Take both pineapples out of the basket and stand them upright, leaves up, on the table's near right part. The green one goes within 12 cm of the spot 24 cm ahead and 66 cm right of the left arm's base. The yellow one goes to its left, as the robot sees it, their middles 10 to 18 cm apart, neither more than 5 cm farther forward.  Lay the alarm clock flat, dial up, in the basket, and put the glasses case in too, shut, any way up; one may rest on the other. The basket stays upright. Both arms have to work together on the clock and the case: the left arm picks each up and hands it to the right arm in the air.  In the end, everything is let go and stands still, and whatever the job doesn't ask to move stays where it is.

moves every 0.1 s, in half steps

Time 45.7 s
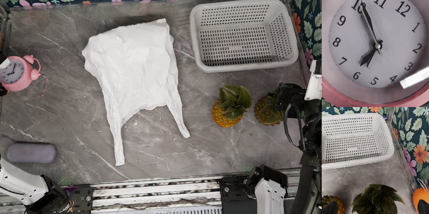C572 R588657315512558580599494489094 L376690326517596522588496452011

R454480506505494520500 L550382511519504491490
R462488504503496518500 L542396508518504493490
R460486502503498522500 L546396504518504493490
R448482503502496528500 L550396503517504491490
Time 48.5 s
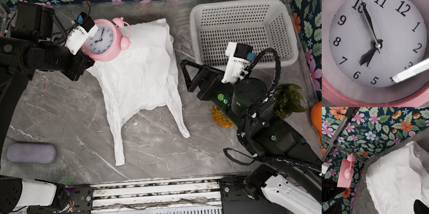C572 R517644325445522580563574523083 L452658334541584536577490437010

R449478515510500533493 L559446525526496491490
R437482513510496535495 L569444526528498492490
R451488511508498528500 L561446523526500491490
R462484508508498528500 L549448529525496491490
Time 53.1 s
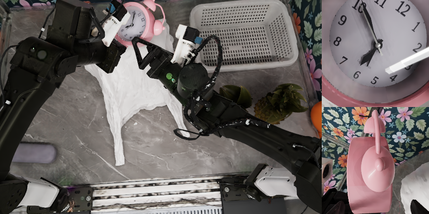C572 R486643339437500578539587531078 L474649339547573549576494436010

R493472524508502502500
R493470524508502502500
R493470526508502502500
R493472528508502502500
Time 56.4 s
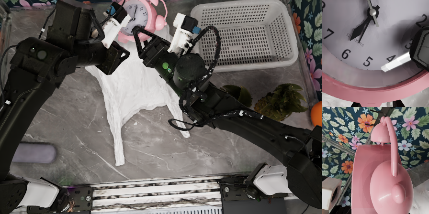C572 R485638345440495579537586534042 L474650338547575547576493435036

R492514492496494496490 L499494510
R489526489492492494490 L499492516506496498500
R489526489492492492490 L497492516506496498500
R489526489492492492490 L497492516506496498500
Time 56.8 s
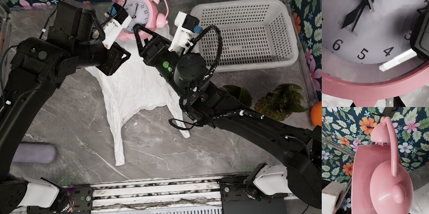C572 R485637345440493580537586535042 L475650337548575546575493434038

R491524489494494494490 L486474501506496500500
R492518492494494496490 L473456485506496500500
R496512494 L455464472502486500500
R500510496 L440474463498474498500
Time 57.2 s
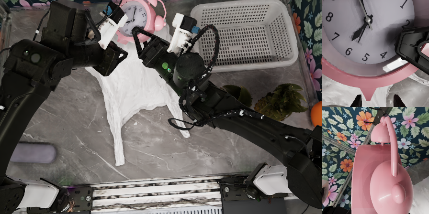C572 R484639345438497579538586534042 L472646335547573549576494436038

R521512479490506501490 L426494456494460498500
R544514462484512503490 L418522454486450499500
R574510470476520505490 L414534455482444499500
R591498485472526508490 L410534457482442499500
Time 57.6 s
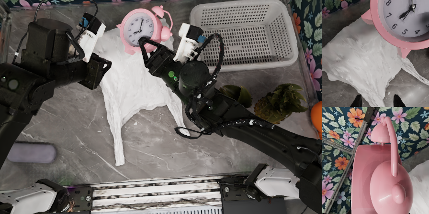C572 R490642339440504580540588525042 L462646327538574556587491452038

R572496504477524509490 L431526472486454499500
R569512530476524507490 L439522475488458499500
R569526552472524502490 L441522477488460499500
R575526564472526502490 L437528471486458501500
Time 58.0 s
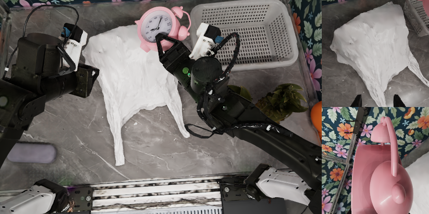C572 R501644343450513585540591510042 L454648322529575559595488470038

R573508566474524505490 L434526468486458501500
R563496565475520509490 L434524466486458501500
R560496567475518509490 L432528464486458501500
R539504550482512505490 L447524473486466501500
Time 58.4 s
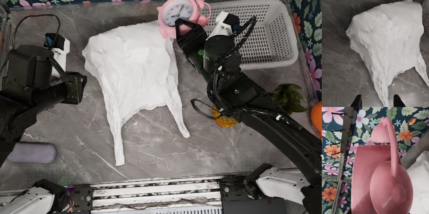C572 R512644353460522589538592495042 L446650318519577561598486487038

R541510548480512505490 L447524473486466501500
R543510552478512505490 L443524471486464501500
R557504565476516507490 L436528465486460501500
R547498553484514505490 L448524469488468503500
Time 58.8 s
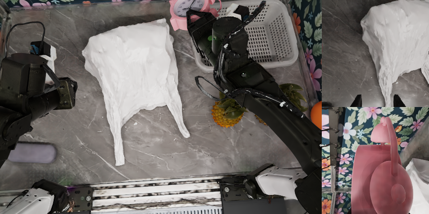C572 R520646361465531589536592482042 L439652314511579560599484502038

R545504549482512505490 L448524469488468503500
R545508552480512505490 L446526469486466503500
R556508567476516505490 L436530463484460501500
R547504551484514505490 L450524469488468503500
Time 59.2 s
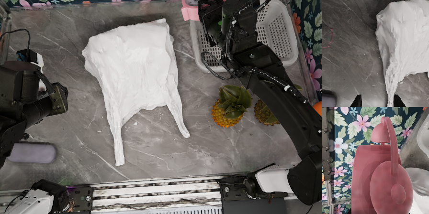C572 R528647369471539587533590471042 L433654310504581559597484516038

R548516545482514505490 L448524465488468503500
R550526545478516505490 L444524463486466503500
R555528557476518505490 L436528459484462501500
R563540555476520505490 L434528456484458501500
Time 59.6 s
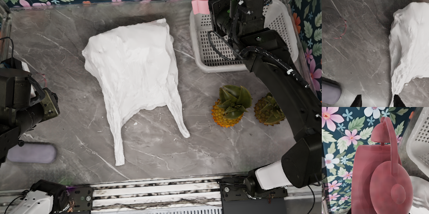C572 R535651376476548585529587459042 L426655306496582557594483531038

R562552547474520505490 L434530454484458501500
R558560541474520505490 L436530453482460503500
R554566541474520505490 L438532455482460503500
R554570537476520505490 L442536455482460503500
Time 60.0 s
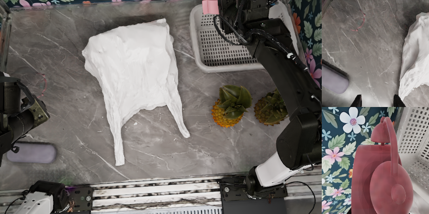C572 R543659382482557580524581447042 L419658301488584553587483546038

R554572535476520505490 L442538455482460501500
R539548526484516503490 L458530464486470501500
R533550524484516503490 L462534466486468501509
R529556522482518503490 L464544468486466501509
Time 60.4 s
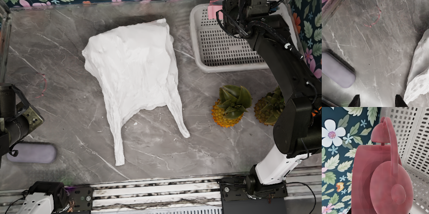C572 R549670385487566574518575436042 L413661297482586548579484559042

R533568526480522503490 L458552466484462501506
R531586520478522503490 L456556466484460501510
R529596514478522501490 L458554470486460501509
R526596509480522499490 L459554472488458503505
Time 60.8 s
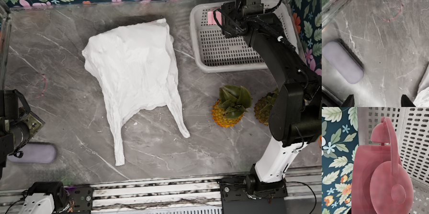C572 R551681387489573568512568428042 L408670293476589538568488572055

R524570507486518499490 L469536480492468504500
R522576505490516497490 L469534482492468504509
R520584503494514498490 L467538480494466504509
R520600505494514496490 L461550476490462503505
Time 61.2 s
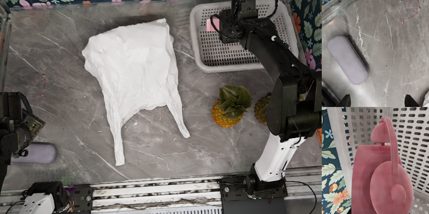C572 R551691387491577563508564424042 L405676291472590532557489582064

R518584509494512496490 L469538478490470503500
R517552511498510496490 L463544476490462503509
R515518513502510496490 L459558474488456501509
R515502513506508496490 L463554472488462503505
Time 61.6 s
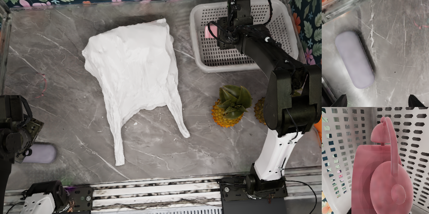C572 R552701387492579561507561421042 L400685287467592523540492591072

R516504509504508494490 L465550472488462503509
R516506507502508494490 L467544478490464503509
R516510503500508496490 L463548474488462503505
R512510501498506496490 L471536476490470503500
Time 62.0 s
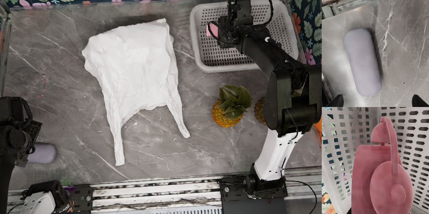C572 R553700388495578563506563423042 L397691286466593515527494596081

R506510500 L475530479490474503509
R504510500 L477526479490478503509
R502508500 L477528477488478503506
L479526475488480503500
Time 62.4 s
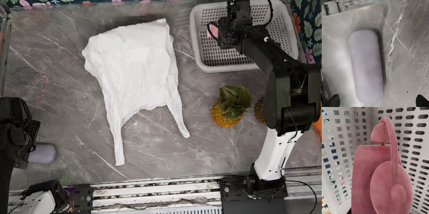C572 R554702388497578562505562422042 L394696285465593510517495599090

L481522475488482503500
L483522475488482503500
L483522475488484503500
L483522475486484503500
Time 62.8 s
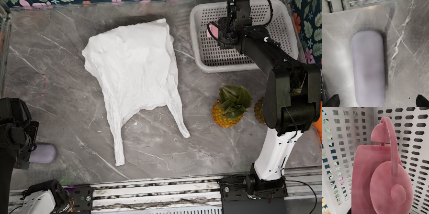C572 R554702388497578562505562422042 L393699284464593508511496599090

L485516475488486503500
L489512477488490503500
L491508477488492503500
L491506477488492503500
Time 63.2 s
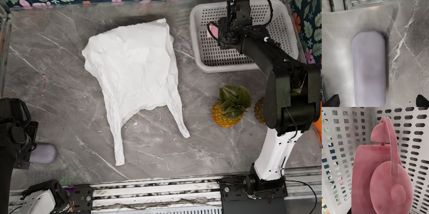C572 R554702388497579562505562422042 L392700284464593507508496600090

L491506477488494503500
L491506477488494501500
L493506478488496501500
L497504482490496501500
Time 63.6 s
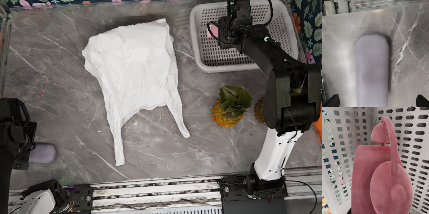C572 R554702388497578562505562422042 L391700283463593504506498600090

L501502488492498500500
L502502492
L502500496
hold
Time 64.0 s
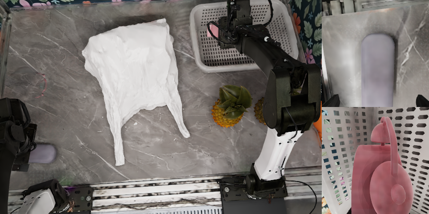C572 R554702388497578562505562422042 L391700281463593500505502600090

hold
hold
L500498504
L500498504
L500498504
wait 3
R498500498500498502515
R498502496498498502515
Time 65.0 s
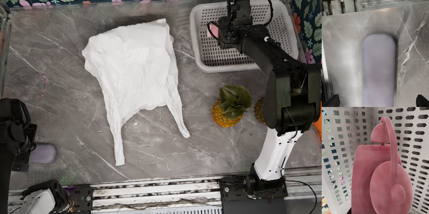C572 R554702388497578562505562422048 L391700281463593500505502600090

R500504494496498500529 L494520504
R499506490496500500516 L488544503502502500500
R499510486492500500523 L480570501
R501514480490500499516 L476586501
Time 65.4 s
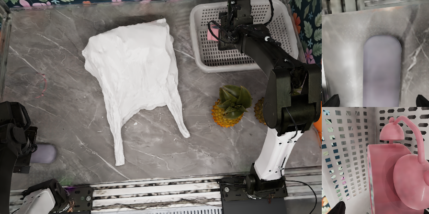C572 R554701388496579562505562422080 L389707279463593498503504600090

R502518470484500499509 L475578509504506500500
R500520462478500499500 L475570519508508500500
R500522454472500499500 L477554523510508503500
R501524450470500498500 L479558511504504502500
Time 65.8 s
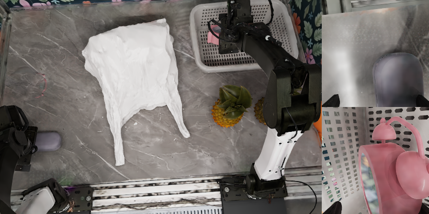C572 R554702385497583556506556417085 L385714284462592506506495600090

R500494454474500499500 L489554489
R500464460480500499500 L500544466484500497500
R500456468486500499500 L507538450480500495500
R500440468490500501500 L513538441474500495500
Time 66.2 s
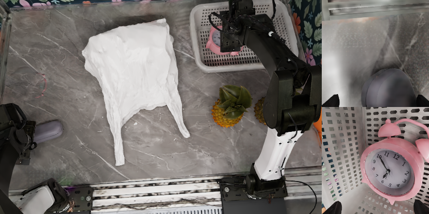C572 R554698383497586551506551414085 L382715289460591513506489599090

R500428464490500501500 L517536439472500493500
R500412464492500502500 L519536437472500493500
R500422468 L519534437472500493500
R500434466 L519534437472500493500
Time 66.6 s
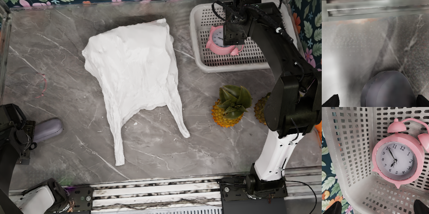C572 R554686382497586551506551414085 L382716290460590514506488599090

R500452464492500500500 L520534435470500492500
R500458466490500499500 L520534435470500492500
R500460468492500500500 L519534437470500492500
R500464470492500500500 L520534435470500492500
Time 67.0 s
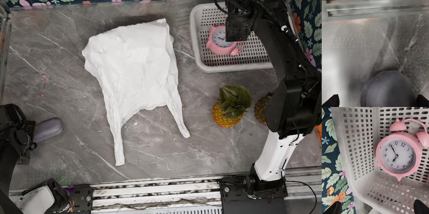C572 R554681382497586550506550414085 L382716290460590514506488599090

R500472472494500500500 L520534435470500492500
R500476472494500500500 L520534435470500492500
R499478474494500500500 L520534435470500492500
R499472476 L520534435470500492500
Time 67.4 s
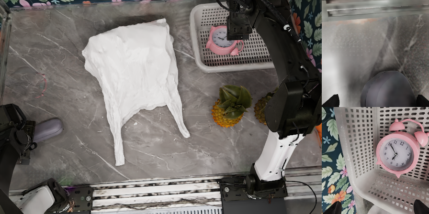C572 R555677381497587549506550413085 L382716290460590514506487599090

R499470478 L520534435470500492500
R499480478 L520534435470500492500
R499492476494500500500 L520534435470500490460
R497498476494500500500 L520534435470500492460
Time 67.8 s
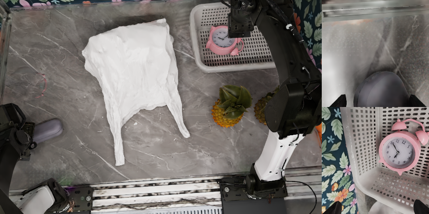C572 R555674381497587550506550414085 L382715291459590517507485599065

R497498478494500500500 L520536427466498492460
R499496480 L524540423464498490460
R497496480 L526540427465500488460
R497496482 L528540427467500488460
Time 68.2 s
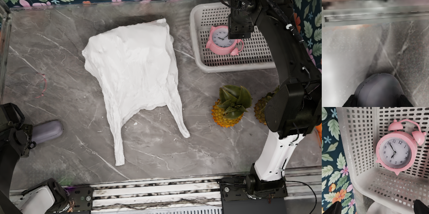C572 R555675379497588548506548412085 L381714291458589517506484599052

R497492488 L528540427465500488460
R498492492 L528540427465500488490
R500498496 L526538429467500488490
L528542427465500488490
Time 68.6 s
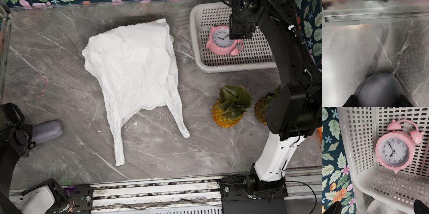C572 R555673378497588548506548413085 L381714291457589517506484599051

R500506500 L528542427465500488490
R500506500 L528540427465500488490
R500506500 L528540427465500488490
R500506500 L528542427465500488490
R500506500 L528542427465500488490
R500504500 L528542427465500486490
L528540427465500488490
L528542425465500486490
L528542425465500486490
L528542425465500486490
L528542425465500486490
L528542425465500486490
L528542425465500486490
R500500500 L500500500500500500490
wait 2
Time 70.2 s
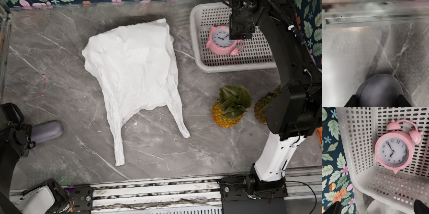C572 R555673378497588548506548412085 L380714291456588517506484599048

L504506496498502498460
L504506496498502498460
L504508496498502496540
L504508496496502496540
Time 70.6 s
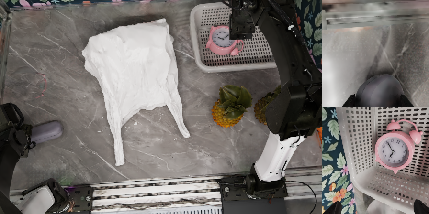C572 R555673378497588548506548412085 L380714291456588517506484599052

L506508496496502496540
L499490518508502500511
L494482530514502505506
L492482530514502505500
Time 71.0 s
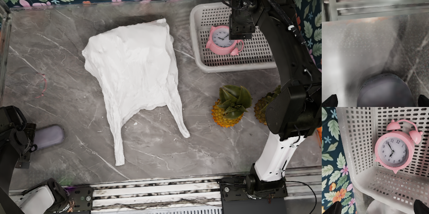C572 R555673378497588548506548412085 L382717287459591510506492600094

L493482528514502505500
L495484524512500503500
L495488520508500502500
L503480512
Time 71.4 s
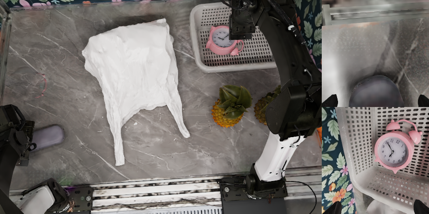C572 R555673378497588548506548412085 L381715290458590514506487599094

L510472507
L522470497496492496500
L531472488490484493500
L541486480480474491500
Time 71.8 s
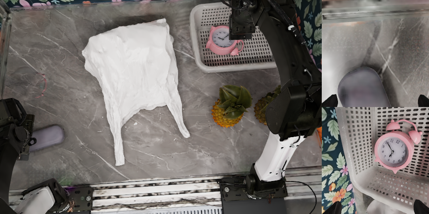C572 R555674378497588548506548412085 L384709294459589517506484598094

L542496470474468491500
L536506462472466491500
L526508457474466493500
L520508459476470495500
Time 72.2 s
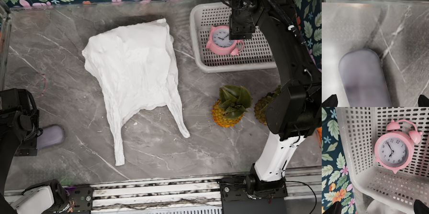C572 R555674378497588548506548412085 L390708294463592507494490599094

L518506463478474497500
L516506467480476499500
L516504467480478499500
L516504469480478499500
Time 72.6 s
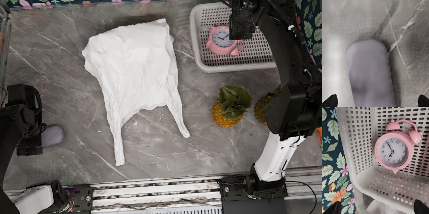C572 R555674378497588548506548412085 L393708293465594500485495599094

L510504468480482499500
L504504470484488501500
L502504468484492501500
L500504470486494501500
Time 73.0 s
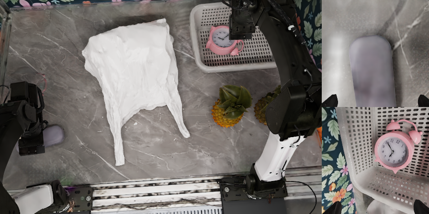C572 R555673378497588548506548412085 L394708293465594496480497598094

L500504472486496501500
L499504474486496501500
L499504478488498501500
L499502484492498502500
